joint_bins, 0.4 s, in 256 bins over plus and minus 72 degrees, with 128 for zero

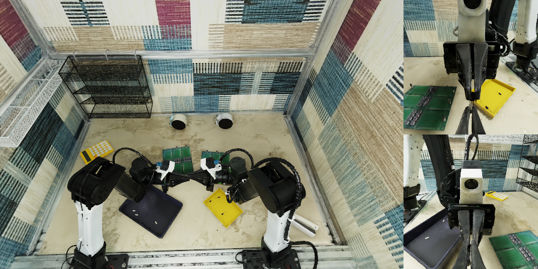R joints 24 107 30 76 -63 -1, 275 -26 142, 8 100 0, 100 -8 -1, 4. L joints -26 119 39 80 69 0, 279 -5 112, -8 -100 0, -100 8 1, 3. Camera -127 -61 884, 63 -1 -77, -3 -100 -1

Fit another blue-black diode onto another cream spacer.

128 128 128 128 128 128 0 128 128 128 128 128 128 0
